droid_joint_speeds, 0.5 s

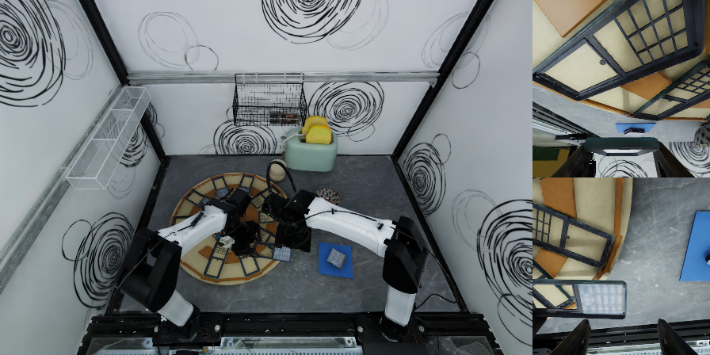R joints 55 108 92 -73 0 63, 213 -13 130, 2 1 -100, -16 -99 -2, 62. L joints -29 90 57 -48 28 -109, 227 100 93, -9 -49 -87, 99 -17 0, 54. Camera -123 66 885, 64 0 -77, 0 -100 0

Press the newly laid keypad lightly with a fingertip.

[-0.17, -0.33, -0.41, 0.09, 0.00, -0.24, 0.34, 0.47, -0.30, -0.28, -0.02, 0.00, 0.04, 0.55]
